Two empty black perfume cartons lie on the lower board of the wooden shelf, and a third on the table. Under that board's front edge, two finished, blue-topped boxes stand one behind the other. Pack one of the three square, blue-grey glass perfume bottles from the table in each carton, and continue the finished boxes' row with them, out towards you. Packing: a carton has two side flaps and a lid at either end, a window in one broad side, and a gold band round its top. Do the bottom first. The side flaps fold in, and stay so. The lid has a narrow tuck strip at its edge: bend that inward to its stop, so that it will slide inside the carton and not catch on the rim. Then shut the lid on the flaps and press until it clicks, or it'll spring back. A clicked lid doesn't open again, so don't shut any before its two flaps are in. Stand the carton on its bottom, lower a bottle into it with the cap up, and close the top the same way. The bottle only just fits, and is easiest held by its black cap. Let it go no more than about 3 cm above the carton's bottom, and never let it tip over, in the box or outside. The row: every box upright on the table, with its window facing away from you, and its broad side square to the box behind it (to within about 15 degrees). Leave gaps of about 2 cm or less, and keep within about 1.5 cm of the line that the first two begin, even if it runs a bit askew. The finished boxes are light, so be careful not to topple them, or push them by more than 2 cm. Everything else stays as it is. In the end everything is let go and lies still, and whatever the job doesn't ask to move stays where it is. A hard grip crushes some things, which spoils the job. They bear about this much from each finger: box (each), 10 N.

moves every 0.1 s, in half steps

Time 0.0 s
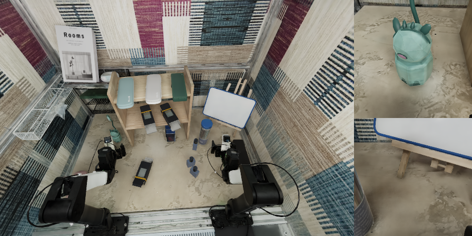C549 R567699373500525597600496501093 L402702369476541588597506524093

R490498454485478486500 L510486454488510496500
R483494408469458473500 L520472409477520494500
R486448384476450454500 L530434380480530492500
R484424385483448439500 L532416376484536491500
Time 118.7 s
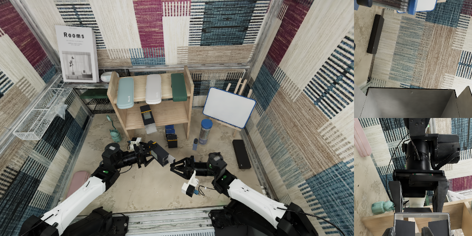C549 R492659316400500504501402521023 L475660338592513538504403524061

R528476466515500511500 L504502492
R542478459517504515500 L504502495
R554498487515514511500
R557510519510524508500
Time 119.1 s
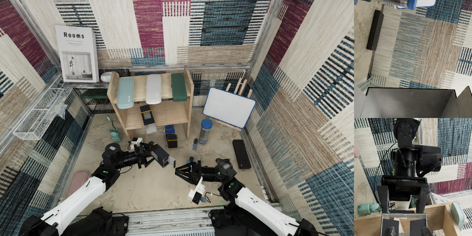C549 R499654310401492507509401511023 L476660337593512536504403524061

R543512534505524504500
R530516540500520500500
R518514541498516497500
R516516545496516498500
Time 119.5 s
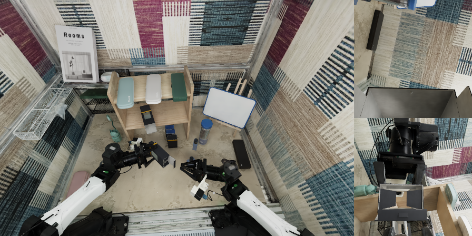C549 R503656316402492518510401510023 L476660337593512536504403524061

R511514534496512498500
R501508523496506498500
R495502521
R491500523496502498500
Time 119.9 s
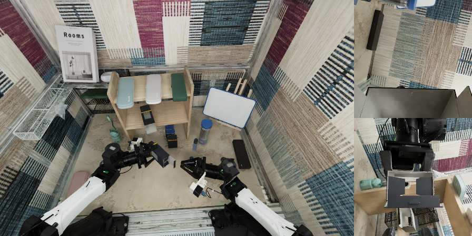C549 R503659320402496520507401514023 L476660337593512536504403524061

R490492521
R492482520501500502500
R491482518501500502500
R491484518500500500500
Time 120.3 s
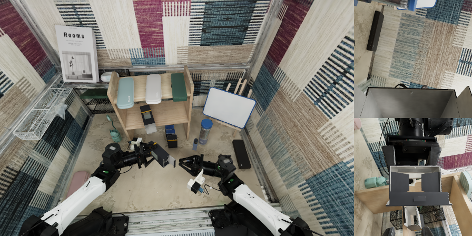C549 R501660323402498521505402517023 L476660337592513536504403524061

R493482512
R497484507
R499488503
R501488502
R501488502
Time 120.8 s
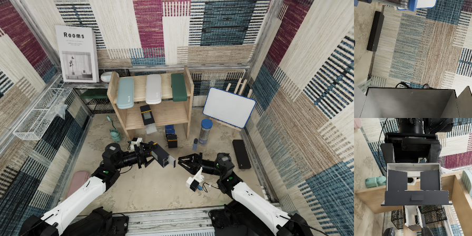C549 R501659324402499521505402518023 L476660337592513536504403524061

R501490502
R501494502
hold
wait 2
R490494492500494500495
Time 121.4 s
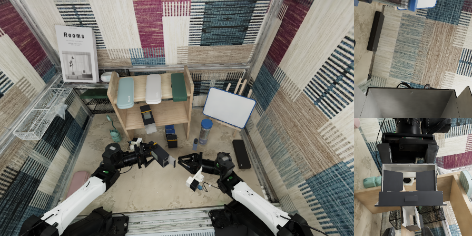C549 R500658324402498521505402517022 L476660337592513536504403524061

R480488485500486500495
R472488480498484501495
R467496474497482499495
R469502468497482499495
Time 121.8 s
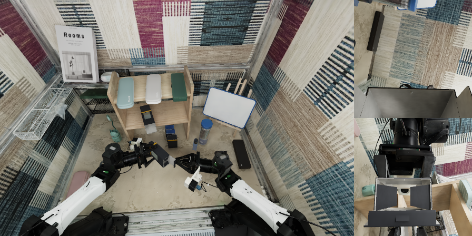C549 R497656322401498514505402517014 L476660337592513536504403524061

R470498470497482499495
R469496475497484499495
R468496481497484499500
R466500489496486498500
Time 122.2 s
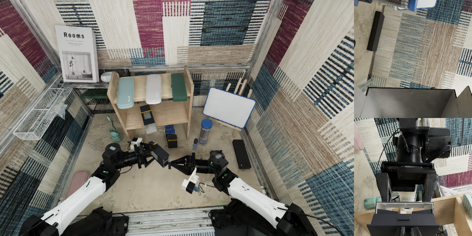C549 R492656319400499507503402519006 L476660337592513536504403524061

R467502494495488496500
R468502500496490498500
R471502500496492498500
R480508509495496496500
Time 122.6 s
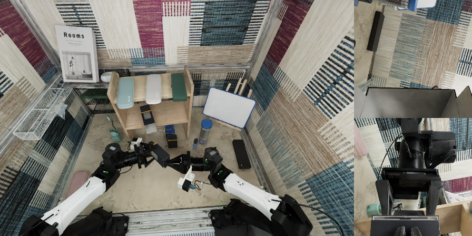C549 R487656320400501503500402521006 L476660337592513536504403524061

R487506516
R493508522496502498500
R495510525496504498500
R497510521496506498500 L501498497
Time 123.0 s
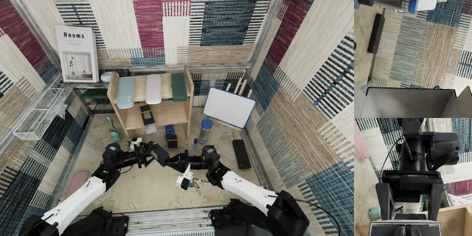C549 R486656320400501500499402522006 L476661338592513538504403524061

R497508521496506498500 L501498494
R498506518497506499500 L503496493
R498506518497506499500 L503496493
R504504502500504500500 L504496492
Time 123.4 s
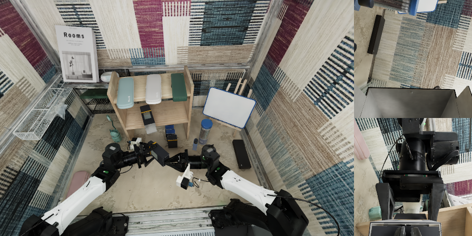C549 R486656321400502500499403522006 L475661338591513538504403524061

R511502488501504502500 L504496492
R527500476505506504500 L504498492
R542502466506508505500 L503498493
R557516480506514505500 L497498502
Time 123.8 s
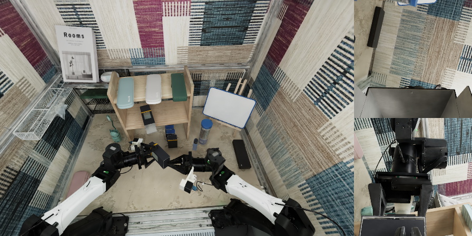C549 R490653317400497502503402517006 L477660336593512534504403524061

R558526499504520502500 L494500509
R555532516501522502500 L494500509500494500500
R533528513499516498500 L494500509500494500500
R528526512499514498500 L494500509
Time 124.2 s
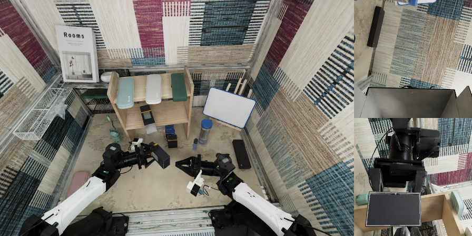C549 R498653317401494510507401513006 L477660336593513534504403524061

R525524512499512498500 L496500508
R529530514497514499500 L496500505
R525530512496512498500
R520530508496510498500
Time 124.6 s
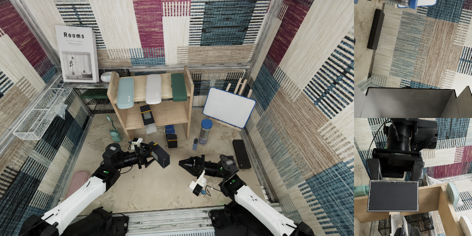C549 R502653319402493516509401510006 L477660337593513535504403524061

R520524508497510499500
R520528508496510498500
R520528511496510498500
R513526508496508498500
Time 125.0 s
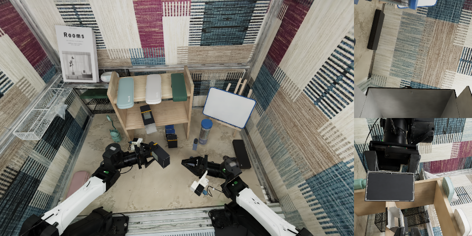C549 R504653319402491520511401508006 L476660337593513535504403524061

R506528505493504497500
R504528502493502497500
R502526503493502497500
R504526502493502497500
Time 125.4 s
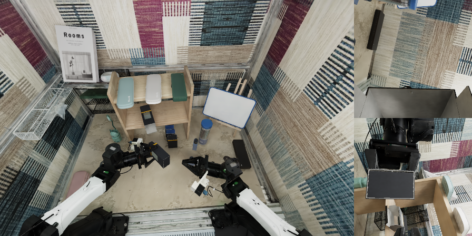C549 R505653319403491521511401508006 L476660337593513535504403524061

R504526502493502497500
R504520502
R501510502
hold
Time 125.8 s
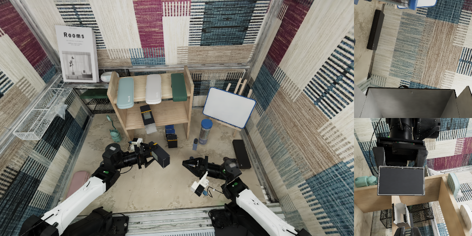C549 R505656320403493521510401511006 L476660337593513536504403524061

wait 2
R532522505476510497500
R564542509451520495500
R561554511423526494500 L512518492527512515500
R534560508404522498500 L521536485555524530500
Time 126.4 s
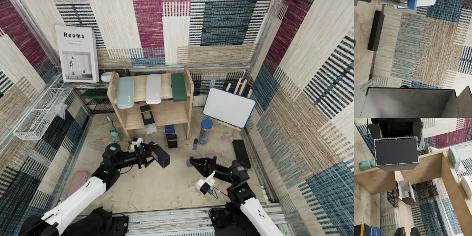C549 R515659322407497536513404526006 L476660337593513535507402518061

R509572513388522499500 L532552480582536541500
R509562520385528499500 L539564478593542548500
R513548525392536499500 L542566473600548548500
R516548528394544497500 L541560472605550544500
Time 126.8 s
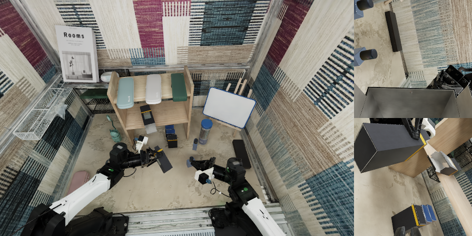C549 R516667326412518545520430568006 L481670334595520525527407474061

R517556525396548494500 L541552475609554539500
R517558522399552491500 L540546477611556535500
R519554521404556488500 L540544477614560528500
R521550520409558487500 L541546475613562524500
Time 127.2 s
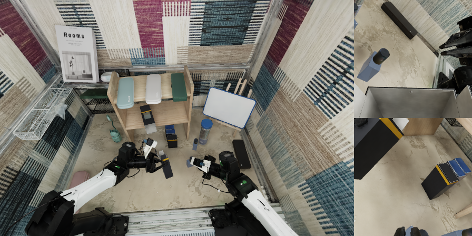C549 R518676330425545549538467587006 L486678331595528514528439426061

R525548522414562484500 L542548476614564521500
R529548524420566482500 L543546478616564517500
R527548522428570477500 L536550482597554511500
R527546518435572472500 L529556485577544506500
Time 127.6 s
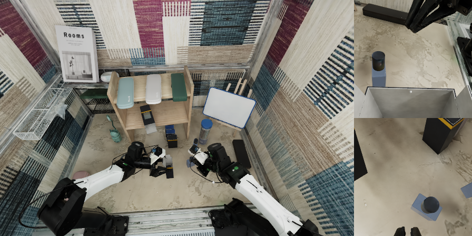C549 R521685334447572545563497578006 L491686329594533504509485402061

R526544514441574467500 L518564488548532503500
R528538512446576464500 L511568488527522501500
R521534520451576468500 L508562483513516501500
R514534524454574468500 L506554484504512499500
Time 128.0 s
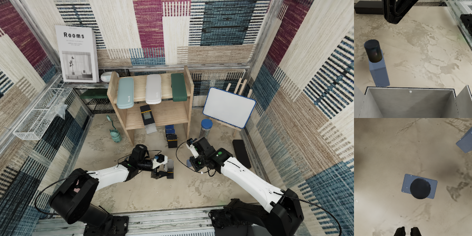C549 R522692338476590535586503551006 L492696329594535501501499400061

R513520515470554477500 L507540485503510498500
R511506502484532487500 L508536487501510497500
R510496490494514495500 L507534485497510499500
R504490492498506497500 L506532484496508501500
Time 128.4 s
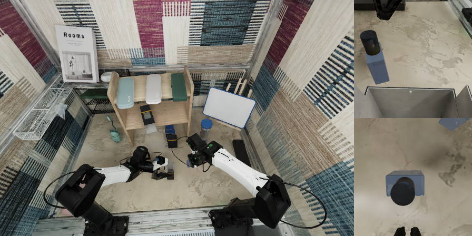C549 R524695340488595529594501534006 L492700329594535501501501400061

R498488494 L505524482496508501500
R498488494 L505518482496508501500
R498488497 L506514484496508501500
R497492499 L506514484496508501500
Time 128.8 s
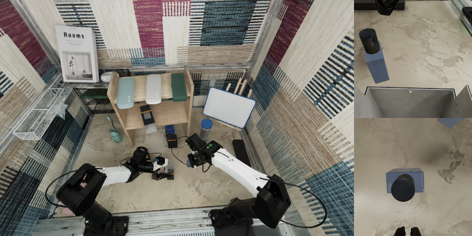C549 R524694339489595529595501533006 L492701329594534501501502400061

R500494500 L505516482496508501500
L505516482494508502500
L503514483494508502500
L502508489496506501500
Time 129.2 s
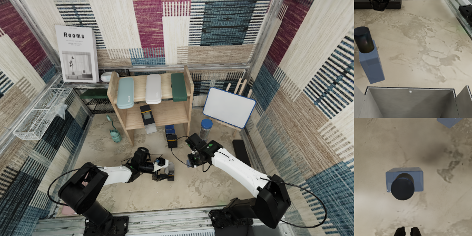C549 R524694339490595529594500533006 L493702328594534499498501400061

L500506493
L499504496
hold
hold
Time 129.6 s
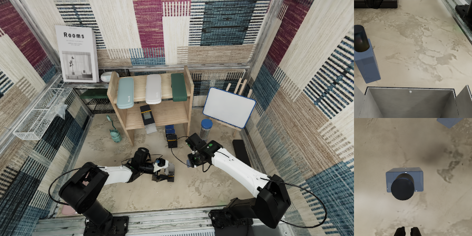C549 R524694339490595529594500533006 L493703327594534497497500400061

hold
hold
hold
hold
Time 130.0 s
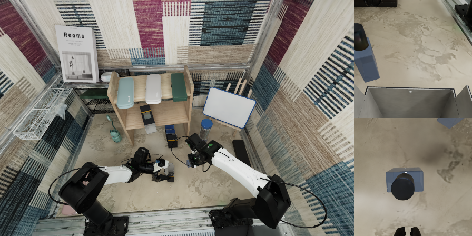C549 R524694339490595529594500533006 L492703327594535497497499400061

R498500501500498500540 L501498502500500500532
R498500501500500500540 L501498502500500500532
R498500501500500500526 L501498502500500500518
R499502498500500500505
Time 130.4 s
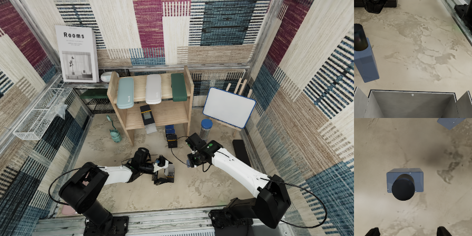C549 R524693339489595529594500534049 L493703327594535497497499400092

hold
hold
hold
hold
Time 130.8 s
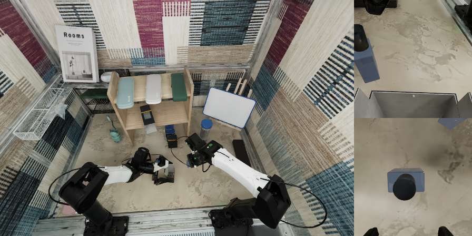C549 R524693339489595529594500534050 L493703327594535497497499400092

R491508518501498502500 L482490495496500501500
R482516537 L464480490491502504500
R476526550501496502500 L452464494494500502500
R474534557501494502500 L445448501
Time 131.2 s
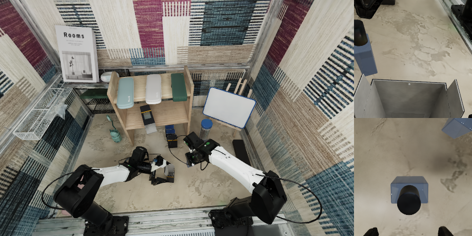C549 R521695342489595530593500535050 L488700326593536495497496400092

R482534544 L437446500501492502500
R487532531 L427452497499484506500
R492530520 L402456480494466509500
R496538512 L383460467488450511500
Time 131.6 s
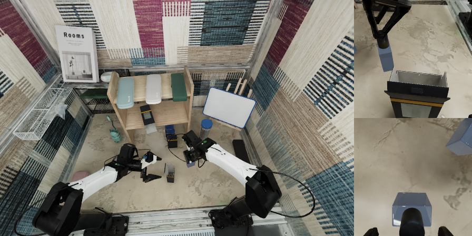C549 R519698347487594532593500537050 L476689327593536507508499400092

R504550502494500499500 L369470457482438512500
R509558496491500497500 L366472461477434513500
R508548497491500497500 L370478466474430511500
R506536498493500497500 L370486463470430509500
